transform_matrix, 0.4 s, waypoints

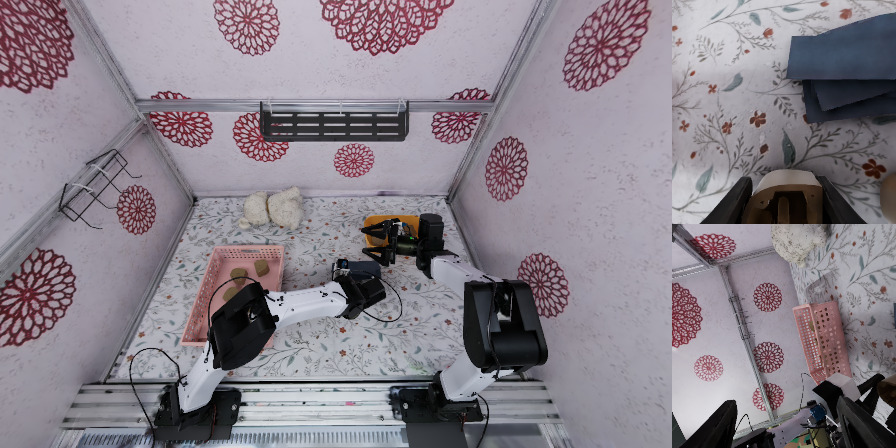R 384 -136 197, 27 95 -16, -26 -9 -96, 71. L 292 -35 34, 55 23 -80, 3 -97 -26, 44. Camera -52 -41 799, 64 -1 -77, -1 -100 0
right matrix: 0.927 -0.261 0.268 0.384 -0.299 -0.085 0.950 -0.136 -0.226 -0.961 -0.157 0.197; gripper: 0.071
left matrix: 0.835 0.034 0.550 0.292 -0.114 -0.966 0.232 -0.035 0.539 -0.256 -0.802 0.034; gripper: 0.044

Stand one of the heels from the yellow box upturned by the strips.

right matrix: 0.927 -0.263 0.268 0.383 -0.299 -0.085 0.950 -0.136 -0.227 -0.961 -0.157 0.197; gripper: 0.072
left matrix: 0.835 0.033 0.549 0.291 -0.113 -0.966 0.231 -0.034 0.538 -0.255 -0.803 0.031; gripper: 0.059
